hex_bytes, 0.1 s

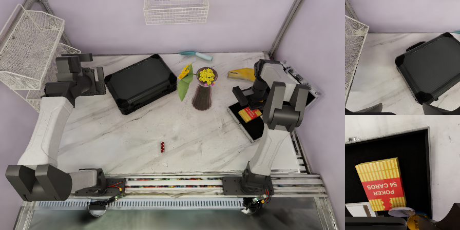R 402 843 523, 4 100 -8, -29 9 95, 62. L -326 657 481, -3 67 74, 100 1 2, 74. Camera 887, -2 88 48, 100 2 0

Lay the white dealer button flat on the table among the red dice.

8008008007FA800808232800800800800800800000
